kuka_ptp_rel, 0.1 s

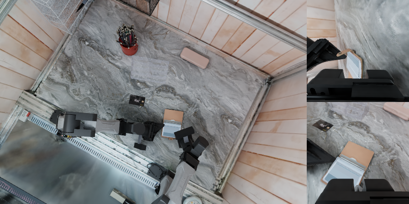R joints -10 67 24 -17 -37 -47, 238 -268 24, 50 52 -69, 73 -68 2, 0. L joints -66 120 52 39 5 92, 234 -154 23, 28 -83 -49, -16 46 -87, 13. Camera 188 -124 1182, 12 6 -99, 47 -88 0

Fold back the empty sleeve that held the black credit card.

R: PTP_REL {A1 0.07, A2 0.08, A3 0.04, A4 0.09, A5 0.03, A6 0.08}
L: PTP_REL {A1 0.09, A2 -0.32, A3 -0.28, A4 0.00, A5 0.06, A6 0.11}
L: GRIP(13.5)
